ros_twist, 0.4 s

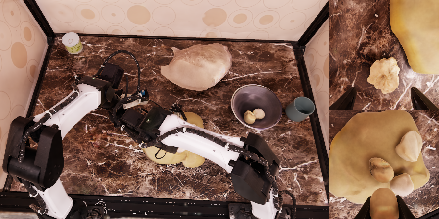R 236 -11 100, 21 -21 -96, -43 -90 11, 35. L 352 141 65, 9 -26 -96, -95 -30 -1, 80. Camera -2 8 866, 42 -1 -91, -1 -100 0

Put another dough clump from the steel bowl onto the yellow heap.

right_twist: {linear: {x: -0.016, y: 0.047, z: -0.048}, angular: {x: 0.00, y: -0.01, z: -0.08}}
right_gripper: {position: 0.033}
left_twist: {linear: {x: -0.001, y: -0.001, z: -0.004}, angular: {x: 0.00, y: 0.00, z: 0.00}}
left_gripper: {position: 0.081}
